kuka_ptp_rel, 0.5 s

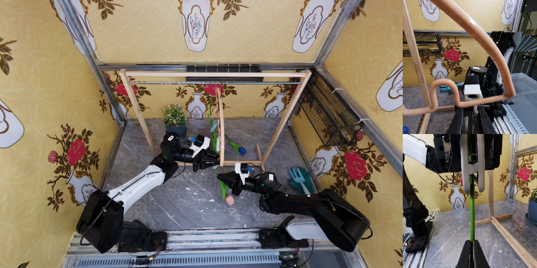R joints 36 76 13 71 -40 11, 200 -29 217, 25 96 9, 97 -24 -9, 4. L joints -32 79 52 29 69 -3, 212 -14 331, -20 -98 1, -98 20 2, 18. Camera -129 62 894, 64 -2 -77, -2 -100 1

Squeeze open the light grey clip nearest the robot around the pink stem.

R: PTP_REL {A1 -0.56, A2 1.26, A3 0.66, A4 0.75, A5 -0.59, A6 0.04}
R: GRIP(0.0)
L: PTP_REL {A1 0.11, A2 1.91, A3 -3.83, A4 15.02, A5 -0.21, A6 -9.23}
L: GRIP(16.3)
